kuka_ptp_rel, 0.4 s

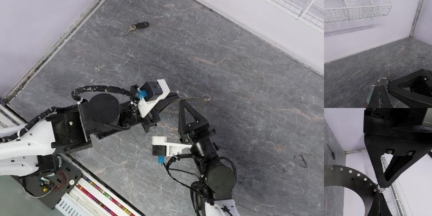R joints 42 112 43 81 -17 -81, 334 61 205, 50 84 21, -4 -23 97, 2. L joints -35 67 34 21 -7 0, 330 93 221, 86 -46 -22, -48 -88 -2, 1. Camera 169 7 769, 22 16 -96, 58 -81 0

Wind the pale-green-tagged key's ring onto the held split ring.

R: PTP_REL {A1 0.09, A2 0.08, A3 -0.05, A4 0.15, A5 0.26, A6 0.04}
R: GRIP(0.0)
L: PTP_REL {A1 0.01, A2 0.79, A3 -1.38, A4 2.31, A5 0.02, A6 0.02}
L: GRIP(0.0)
